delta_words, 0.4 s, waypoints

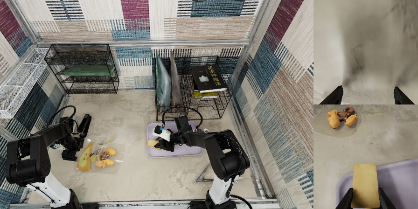R -12 840 423, -83 56 7, 14 8 99, 34. L -443 888 391, -3 100 0, 12 1 99, 70. Camera 909, -1 77 63, 100 2 0

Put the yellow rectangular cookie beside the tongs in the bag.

R left 111 down 5 near 78 tipaway 5 cw 3 tipleft 3 close 34 L right 0 tipaway 0 open 1
